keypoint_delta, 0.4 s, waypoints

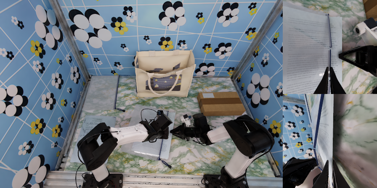R 156 869 380, -84 49 23, 47 87 -15, 9. L 93 831 366, 36 85 38, 93 -28 -25, 5. Camera 893, -3 79 61, 100 4 0

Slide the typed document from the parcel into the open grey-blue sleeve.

R521499492510518498508509499 L500500500496501501504499499
